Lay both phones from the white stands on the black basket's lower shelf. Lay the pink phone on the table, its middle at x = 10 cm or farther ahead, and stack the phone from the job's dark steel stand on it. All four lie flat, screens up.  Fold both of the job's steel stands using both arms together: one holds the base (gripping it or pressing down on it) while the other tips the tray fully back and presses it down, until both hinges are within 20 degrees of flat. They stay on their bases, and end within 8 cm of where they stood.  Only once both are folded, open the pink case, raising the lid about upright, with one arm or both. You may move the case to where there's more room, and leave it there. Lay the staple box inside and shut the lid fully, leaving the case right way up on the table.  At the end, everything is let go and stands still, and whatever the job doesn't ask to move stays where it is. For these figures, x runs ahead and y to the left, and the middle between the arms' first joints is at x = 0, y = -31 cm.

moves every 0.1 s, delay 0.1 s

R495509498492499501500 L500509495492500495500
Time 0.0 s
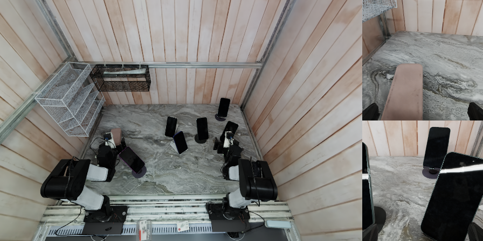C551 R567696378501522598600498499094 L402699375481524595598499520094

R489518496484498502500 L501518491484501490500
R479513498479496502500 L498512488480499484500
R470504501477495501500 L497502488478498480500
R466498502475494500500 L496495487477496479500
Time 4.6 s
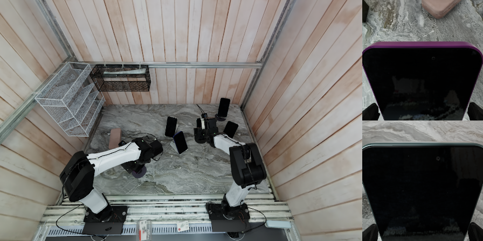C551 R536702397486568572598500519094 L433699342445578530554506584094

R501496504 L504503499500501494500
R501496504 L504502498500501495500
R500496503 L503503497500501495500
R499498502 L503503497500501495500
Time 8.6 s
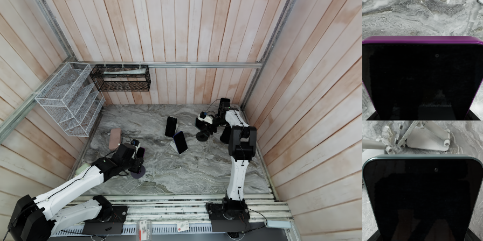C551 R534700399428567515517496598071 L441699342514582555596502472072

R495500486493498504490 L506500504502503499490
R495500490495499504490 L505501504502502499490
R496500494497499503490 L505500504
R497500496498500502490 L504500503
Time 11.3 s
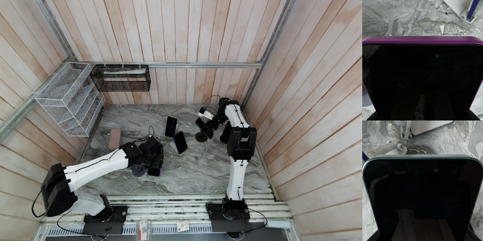C551 R537694390445584500550533580071 L475698336517595525598486489071

R524487485484537464490 L570523482471473503490
R527485486488539463490 L566524481472474507490
R527482488494539463490 L561521483476476509490
R526480489498538463490 L557517483479478511490
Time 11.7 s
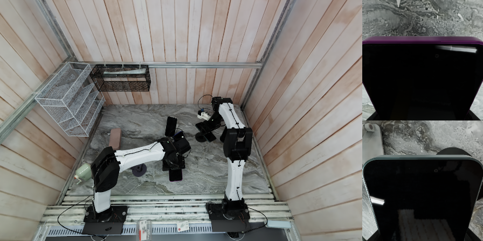C551 R540696385473596493581527552071 L501710333509600501599491514071

R520480491502530470490 L542515487485483509490
R516481492504522475490 L530515490490488506490
R515483496506514483490 L508514491493492505490
R515483498506508487490 L499511494496495504490
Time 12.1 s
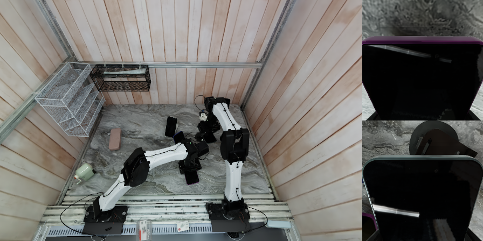C551 R541695382493600493595509530071 L516720332505600492597497526071

R515483500506504490490 L496506495497497503490
R513482503507502492490 L496504496498498502490
R511482502507501493490 L494506495498499503490
R511482502507500493490 L493507495497499504490
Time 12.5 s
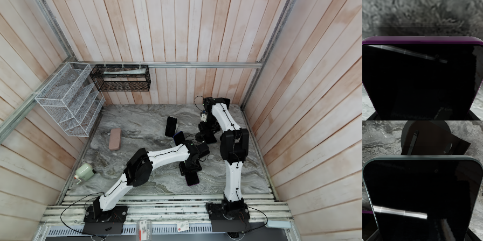C551 R542695381496600493596506526071 L516723332505599491596498527071

R509484502506500494490 L494504495498499503490
R507490502504499496490 L494501495498499503490
R504497501501499497490 L494501495498499503490
R502501502 L493501495497499504490
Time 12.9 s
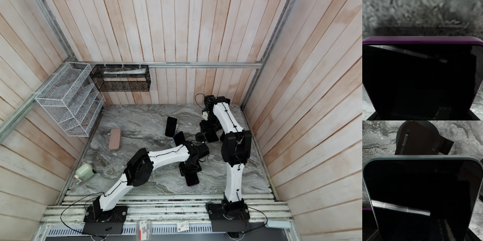C551 R544691382500600499596500526071 L516723332504599491596498527071

R500501502 L493501495497499504490
R499501502 L493501495497499504490
R498501503 L494501495498499503490
R499502503 L494501495498499503490
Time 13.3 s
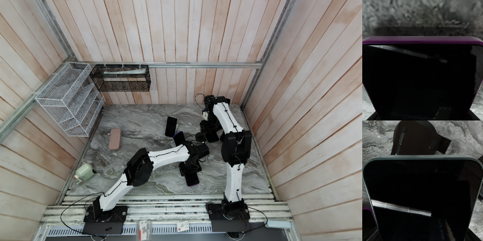C551 R544690381501600499596499527071 L516723332504599491596498527071

R499503502 L494501495498499503490
R499504501 L494501495498499503490
R499504500 L494501496498499503490
R499504500 L495501496498499503490
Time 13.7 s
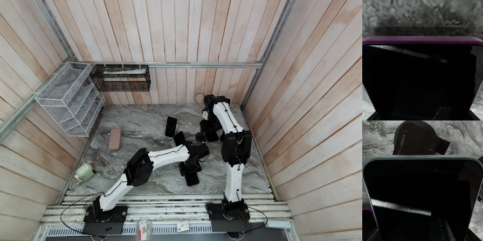C551 R544690382501600499596499527071 L516723332504599491596498528071

R499504500 L495501496498500503490
R499504500 L496501496
R500502500 L498500498
L498500498
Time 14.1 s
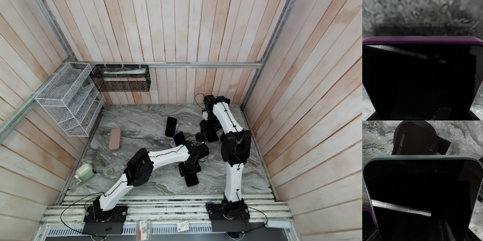C551 R544691382501600498596499527071 L515723331503599490596500529071

L498500498
L498501498
hold
hold
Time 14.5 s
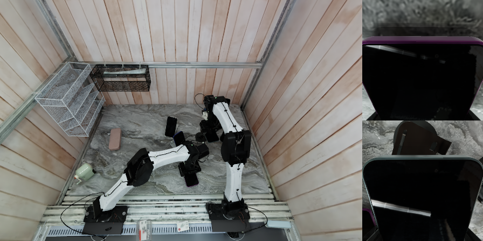C551 R544691382501600498596499527071 L515723331503599489596501529071

L499501499500500500523
L499501499500500500523
L499501499500500500521
L503502501
